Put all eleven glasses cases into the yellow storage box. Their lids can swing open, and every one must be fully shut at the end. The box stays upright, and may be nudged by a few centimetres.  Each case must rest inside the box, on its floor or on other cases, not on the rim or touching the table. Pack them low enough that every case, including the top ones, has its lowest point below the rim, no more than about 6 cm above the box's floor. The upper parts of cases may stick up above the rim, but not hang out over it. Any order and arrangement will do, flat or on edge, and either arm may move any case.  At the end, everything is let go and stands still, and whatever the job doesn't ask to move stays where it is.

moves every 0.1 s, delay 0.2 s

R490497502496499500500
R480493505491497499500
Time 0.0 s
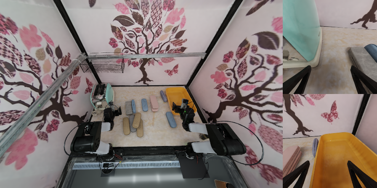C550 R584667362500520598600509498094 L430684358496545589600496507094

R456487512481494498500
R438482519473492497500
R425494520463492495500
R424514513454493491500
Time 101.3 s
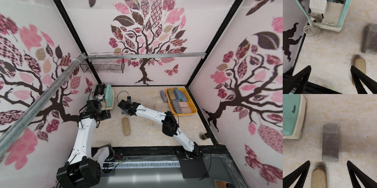C550 R465677349479581555597514517092 L417662323486591539594501533094

R495536511503500502500
R492512513504500504500
R492500513504500505500
R495498511503500503500
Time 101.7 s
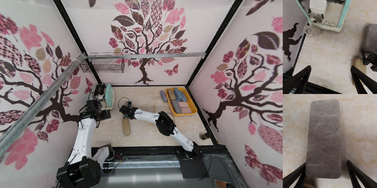C550 R466696349483583552598510517092 L417662323486591539594501533094

R497499510
R499500509
R499500509
R499500508
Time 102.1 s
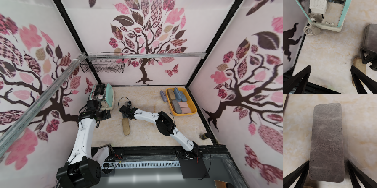C550 R465695350481582554598512517092 L417662323486591539594501533094

R499498507
R498496504501500501460
R498497502501500501460
R498498500500500501460
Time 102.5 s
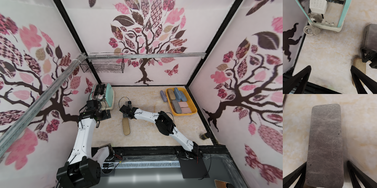C550 R465696352481582554598512517083 L417662323486591539594501533094

R499499499500500501460
R499498499500500501460
R499498500500500501460
hold
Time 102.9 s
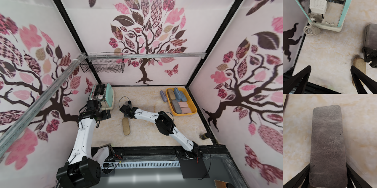C550 R465696352481581555598512517069 L417662323486591539594501533094

hold
R499490499
R499480500
R502455500
R504431501
R525412505
R546402509500500499490
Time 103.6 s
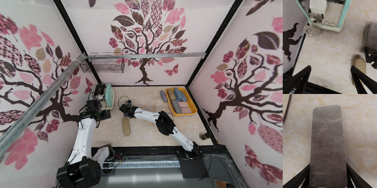C550 R464689352480581555598512517069 L417662323486591539594501533094

R575411513499501497490
R590422518500501497490
R597452516499500496490
R593476515499499496490
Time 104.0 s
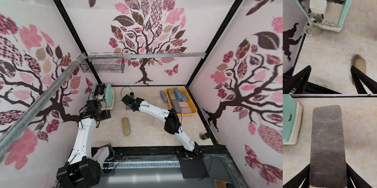C550 R477666358481580556598513515069 L417662323486591539594501533094

R586492515499497497490
R579494516501496499490
R576489519503496501490
R575482521505496503490
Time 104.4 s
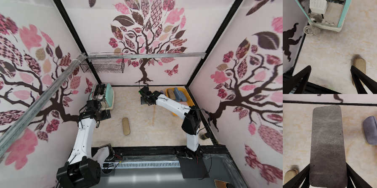C550 R514662365491584553599505509069 L417662323486591539594501533094

R575479522506495503490
R575481521505494502490
R575485520505494501490
R574487519504493501490
